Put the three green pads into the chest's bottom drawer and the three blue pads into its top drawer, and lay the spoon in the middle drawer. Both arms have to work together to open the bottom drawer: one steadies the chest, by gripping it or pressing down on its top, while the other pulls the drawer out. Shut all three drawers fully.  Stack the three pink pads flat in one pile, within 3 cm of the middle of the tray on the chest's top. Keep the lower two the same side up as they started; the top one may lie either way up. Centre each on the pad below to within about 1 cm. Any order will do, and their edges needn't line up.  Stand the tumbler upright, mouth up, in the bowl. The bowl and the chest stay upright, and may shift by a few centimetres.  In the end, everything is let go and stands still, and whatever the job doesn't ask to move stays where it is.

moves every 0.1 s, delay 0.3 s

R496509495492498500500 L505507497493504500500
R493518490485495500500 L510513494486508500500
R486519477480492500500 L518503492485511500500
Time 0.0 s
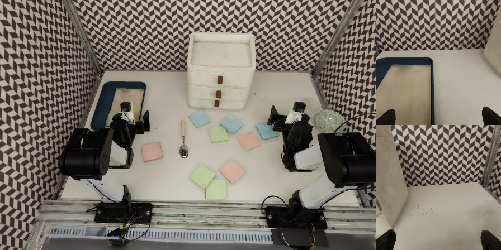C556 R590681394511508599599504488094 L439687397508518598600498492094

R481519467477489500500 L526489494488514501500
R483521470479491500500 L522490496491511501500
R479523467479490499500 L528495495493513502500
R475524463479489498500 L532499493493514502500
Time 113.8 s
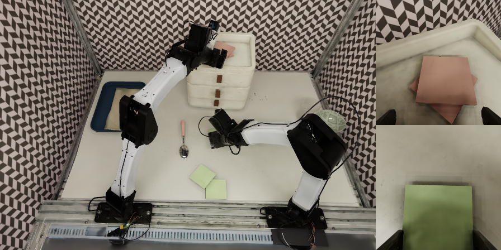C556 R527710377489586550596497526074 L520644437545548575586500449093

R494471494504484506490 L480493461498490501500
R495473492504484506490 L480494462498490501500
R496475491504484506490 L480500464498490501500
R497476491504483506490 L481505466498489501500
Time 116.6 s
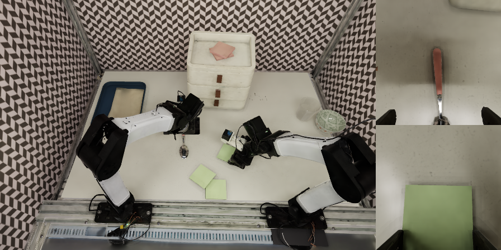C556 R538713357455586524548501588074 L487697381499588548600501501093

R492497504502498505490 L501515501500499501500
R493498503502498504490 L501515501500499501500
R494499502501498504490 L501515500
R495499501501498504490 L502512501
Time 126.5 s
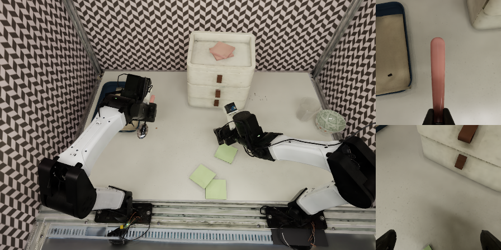C556 R529689381469557576592499539093 L455670383509582556598502481010

R493481538517525507500 L507494495501505497491
R494483536517524506500 L506494496501504497491
R496484532515522505500 L506493496502504497491
R497486526514519505500 L505494497501503498491
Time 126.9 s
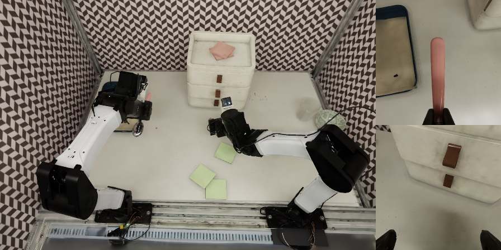C556 R526688391484547587598497520093 L453668382509582557598503480010

R500487517511514504500 L503496498
R500490514509512503500 L501499500
R499493512508510503500 L501500500
R497494513508510503500
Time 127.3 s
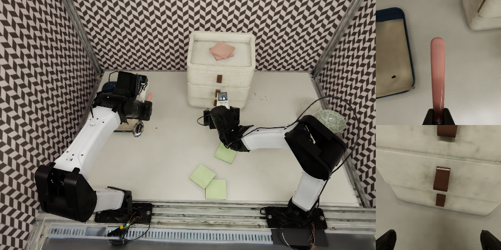C556 R525686399497538592600497505093 L454666382512581557597501477010

R497497512507509502500
R497497511507509502500
R496496511507509502500
R497496509506508502500
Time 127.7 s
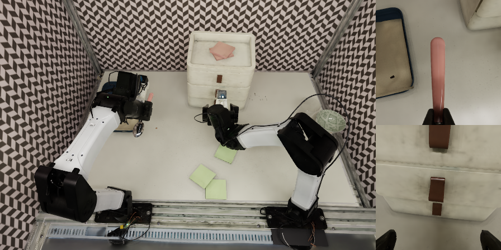C556 R525686402504533594600497497093 L454666381513581557597501476010

R497496506505506502500
R498496503504505502500
R498497502504504502500
R498498501504503502500
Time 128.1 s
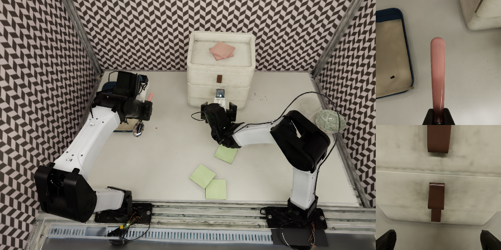C556 R524686405509531595600497492093 L454666381513581557597501476010

R497498501503503502500
R497499501503502502500
R499498501502502502500
hold
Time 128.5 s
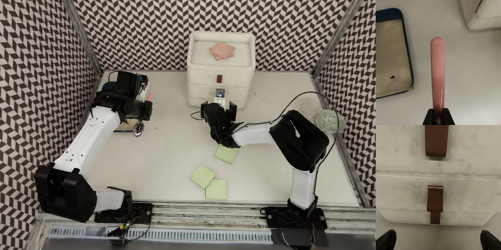C556 R524685405510529595599498490093 L454666381513581557597501476010

hold
hold
hold
hold
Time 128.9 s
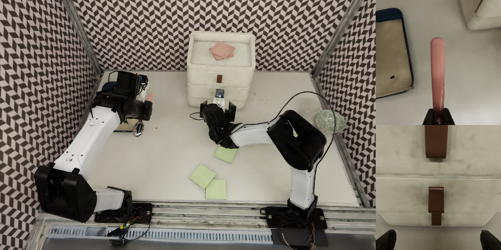C556 R524685406511527596599499488093 L454666381513581557597501476010

hold
R499501508499499499460
R498502514499499499460
R499503518499499499465
R501505517498498499486
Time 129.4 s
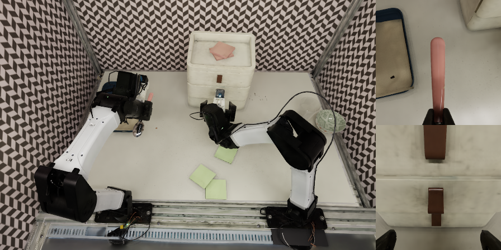C556 R524684406511527596599500488075 L454666381513581557597501476010

R504505515498499498493
R503504513498498498500
R501503509498498498500
R502504509498498497500
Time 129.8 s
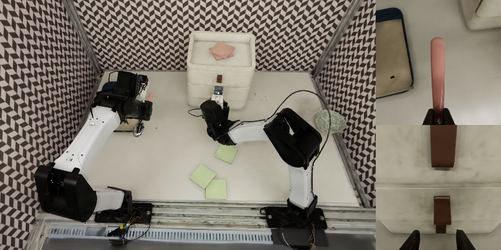C556 R523684410511527596599502488041 L454666381513581557597501476010

R503505510498498497500
R504506511498498497500
R504506509498498497500
R503504506498498497500
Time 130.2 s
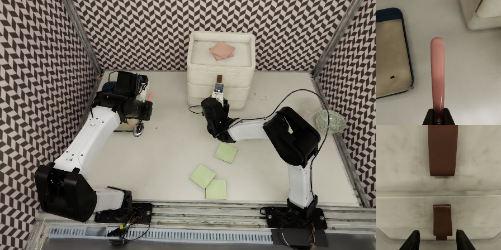C556 R523684413511526596599502488041 L454666381513581557597501476010

R501503504499498498500
R501502504
R501503503
R501503503
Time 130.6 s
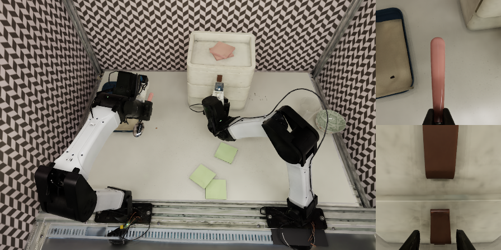C556 R524684414511527596599501488041 L454666381513581557597501476010

R501502503
R501501502
hold
hold
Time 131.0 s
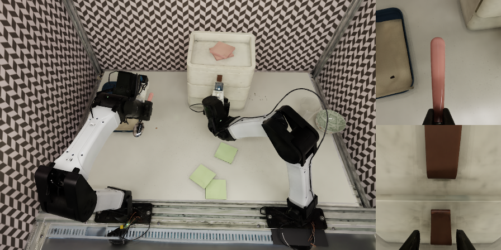C556 R524685415511527596599500489041 L454666381513581557597501476010

hold
R500500500500501500460
R500500500500501500460
R500500500500501500481
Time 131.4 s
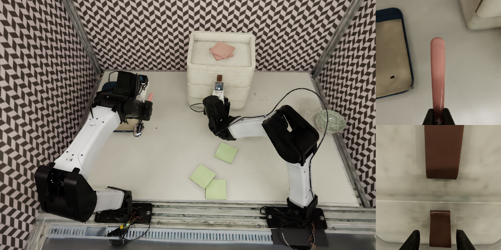C556 R524685415510528596599499490041 L454666381513581557597501476010

R499500500500500500481
R499500500500500500481
R500500485
R500500470500502500490
R502500469
R502501458
R501501454
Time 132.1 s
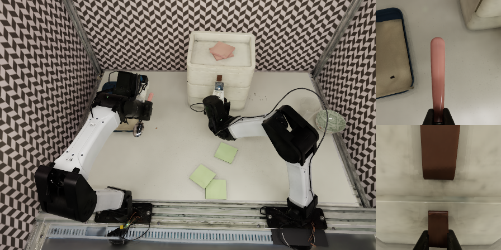C556 R524685414511527596599500489020 L454666381513581557597501476010

R501501459
R501501459
R501501461
R502501460499500499490
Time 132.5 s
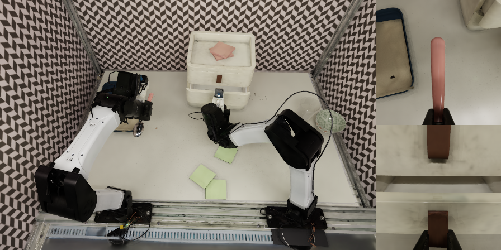C556 R523685403512527596599500488020 L454666381513581557597501476010

R503501468
R503500473
R502500476
R502500475
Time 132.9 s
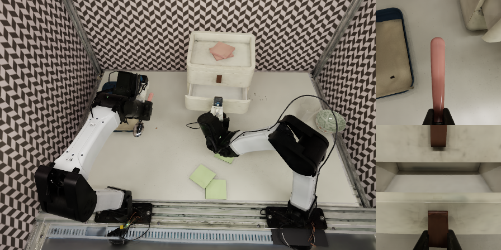C556 R522685395512526596599500487020 L454666381513581557597501476010

R502500476
R502500479
R503500480
R503499481
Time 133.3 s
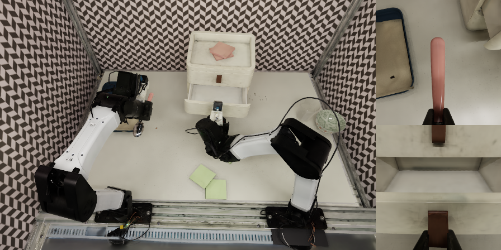C556 R521685390512526596599500487020 L454666381513581557597501476010

R503500480499498499490
R503499482
R503499485
R503499488
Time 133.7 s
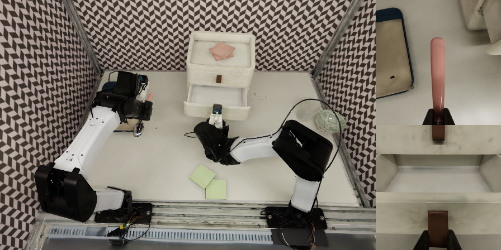C556 R520685387512526596599500487020 L454666381513581557597501476010

R503499490
R503499490
R503499492
R502499496
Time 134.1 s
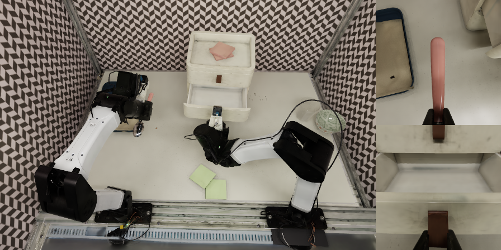C556 R520685386512526596599500487020 L454666381513581557597501476010

hold
hold
hold
R500499500500500499526
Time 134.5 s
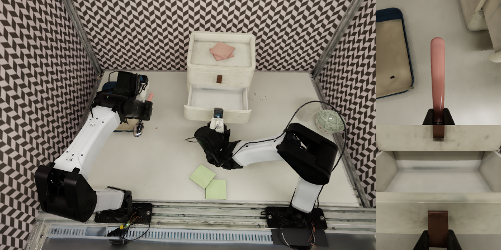C556 R521685383511527596599500488020 L454666381513581557597501476010

R500499500500500499526
R500499501500500499522
hold
hold
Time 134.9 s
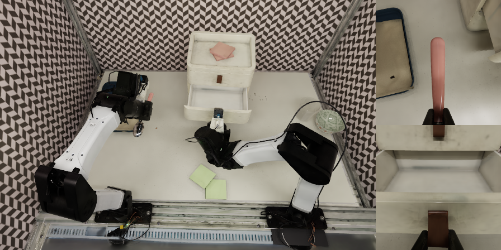C556 R521685383511528596599499489043 L454666381513581557597501476010

hold
R504503491498502498500 L506492497498508500491
R507504481496503496500 L511485494496515501491
R507501474494503496500 L521476499496521502491
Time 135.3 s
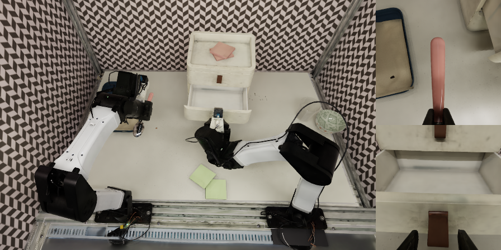C556 R521685383511528596599498489044 L454666381513581557597501476010

R508494474495502499500 L528475502497523503491
R509492484497503500500 L524486500497519503491
R518490486495504500500 L529492499497520503491
R527490485492504499500 L532494500497521504491
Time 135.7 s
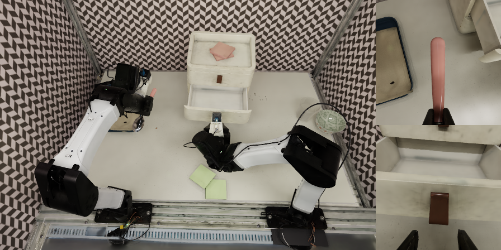C556 R521686376510533594599493492044 L458658384520581555594501465010

R523491487493503499500 L528494502498518503491
R528488487492501501500 L531496503499519502491
R533491486489501500500 L532499503499519503491
R532494487489501499500 L530499502499518502491
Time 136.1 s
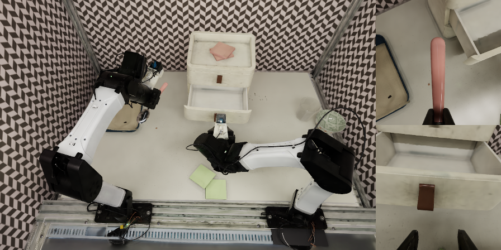C556 R526682372512538592599493490044 L468654387527582551586504449010

R537493489488501500500 L534501504500519502491
R542496490487501499500 L535503504500521503491
R536499492488501499500 L531502503500518502491
R538499494488500499500 L533505504500520502491
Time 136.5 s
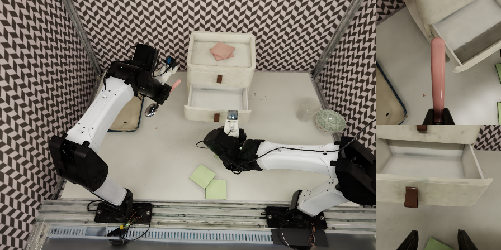C556 R533676368509545589600496492044 L476653389533582547577505437010

R539501496487499499500 L534507503499520502491
R534502497489499498500 L530505502500518502491
R535501498489498499500 L533508502499519502491
R536503500488497499500 L533510501499520503491
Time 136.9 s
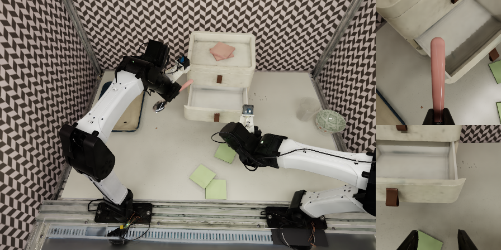C556 R544672366508554584600499491044 L486654392538582542566508425010

R532505501489497498500 L530508501499518502491
R534503501489497499500 L531510501499519502491
R533504500489496499500 L531512500499520502491
R531503501490497499500 L529510500499518502491
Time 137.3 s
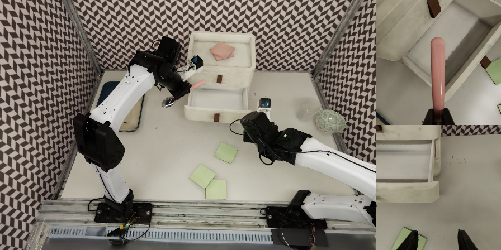C556 R558669368509560580599501488044 L497655395543583536553510416010

R532499501490497500500 L532512499499519502491
R531496501490496500500 L532514498498520502491
R529494502491496501500 L530512498499519502491
R531491501492496502500 L530515498498520502491
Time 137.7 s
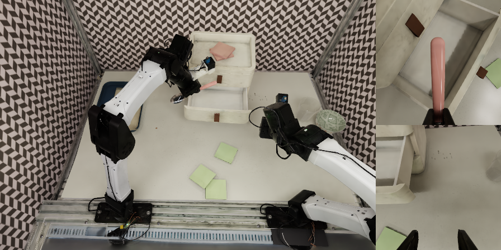C556 R569670368509567573599500488044 L505658398546583530540511409010

R529491500492495502500 L529516497498519502491
R529491500492496502500 L529515498498519502491
R515493500494495501500 L520513494497514502491
R510496500494495501500 L516513492497513501491
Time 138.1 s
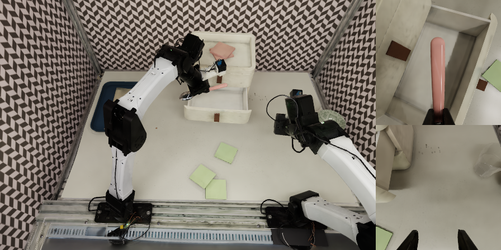C556 R580668368510573568599500485044 L513660400549584525527513405010

R509498500495496501500 L512513491497512501491
R514496500496498501500 L513511493498511500491
R514495501497499501500 L514512494498510501491
R510495502497498501500 L513513493497510501491
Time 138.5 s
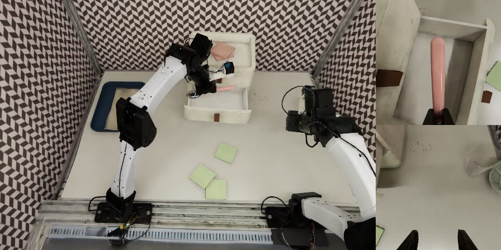C556 R588666368508577563599500487044 L520663402550584520515515402010

R508496503497498501500 L512511493497509500491
R507497503 L509511492496508500491
R508497502 L508511492496508501491
R508496502498500501500 L510510493497508501491
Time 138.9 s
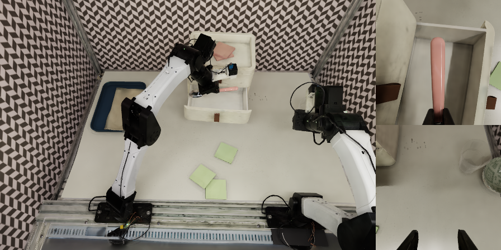C556 R593665367509579561599499486044 L523664403551584519509516402010

R507496503 L509510492497507501491
R504496503 L506511489496506501491
R502498503 L504509489496505500491
R501498502 L503509491496505500491
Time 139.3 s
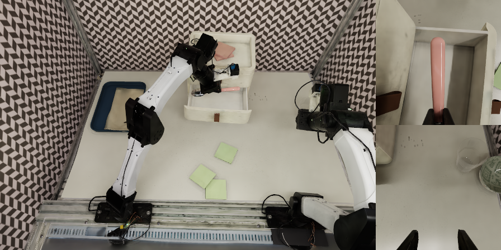C556 R595664367509580560599499486044 L525665404552584518506517402010

R501498503 L503509491496504500491
R501497503 L503507491496504500491
R501497503 L502508492496503500491
R501498503 L502506493497503500491
